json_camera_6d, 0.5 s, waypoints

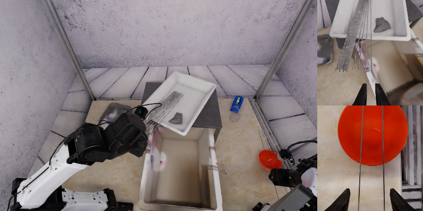R 539 326 774, 4 37 93, 100 6 -7, 64. L -60 114 620, 35 3 93, 88 33 -34, 12. Camera 883, -4 -68 -74
{"right": {"position": [0.539, 0.326, 0.774], "rotation": [0.082, -0.926, 0.369, 0.996, 0.060, -0.069], "gripper": 0.064}, "left": {"position": [-0.060, 0.114, 0.620], "rotation": [0.323, -0.942, -0.093, 0.878, 0.335, -0.343], "gripper": 0.012}}

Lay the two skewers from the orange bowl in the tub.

{"right": {"position": [0.543, 0.326, 0.791], "rotation": [0.083, -0.932, 0.353, 0.994, 0.054, -0.092], "gripper": 0.063}, "left": {"position": [-0.060, 0.114, 0.620], "rotation": [0.323, -0.942, -0.093, 0.878, 0.335, -0.343], "gripper": 0.011}}
